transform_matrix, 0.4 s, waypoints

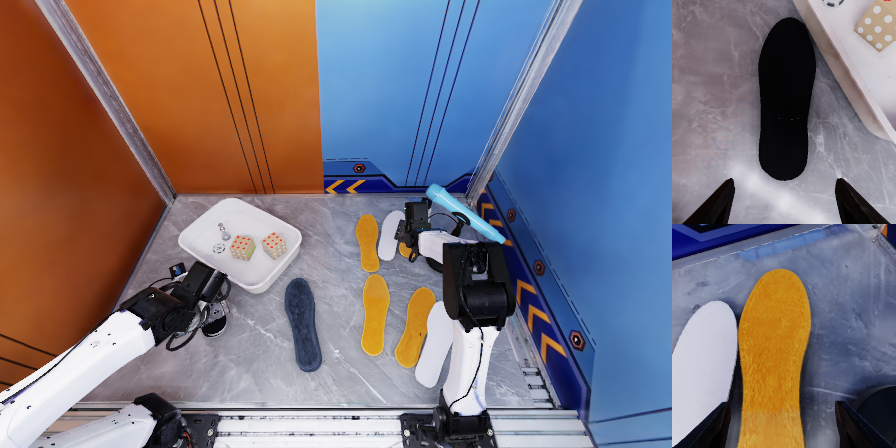R 532 -324 47, 66 -26 -71, -37 -93 0, 73. L 236 265 118, 44 26 -86, 51 -86 0, 76. Camera -61 -64 788, 65 0 -76, 0 -100 -1
right matrix: 0.660 -0.367 0.655 0.532 -0.261 -0.930 -0.257 -0.324 0.704 -0.001 -0.710 0.047; gripper: 0.073
left matrix: 0.738 0.511 0.440 0.236 0.437 -0.859 0.265 0.265 0.513 -0.003 -0.858 0.118; gripper: 0.076

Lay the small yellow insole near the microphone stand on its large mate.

right matrix: 0.680 -0.362 0.638 0.548 -0.257 -0.932 -0.254 -0.326 0.687 0.008 -0.727 0.023; gripper: 0.074
left matrix: 0.738 0.512 0.440 0.236 0.437 -0.859 0.266 0.266 0.514 -0.005 -0.858 0.118
